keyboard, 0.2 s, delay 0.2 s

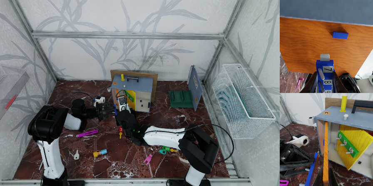R -81 704 494, -30 32 90, 95 0 32, 6. L -138 759 521, 98 4 22, 2 -99 10, 25. Camera 902, 1 76 65, 100 -2 0

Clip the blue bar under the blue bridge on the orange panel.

R> x6 L> d4 r1 w4 x25
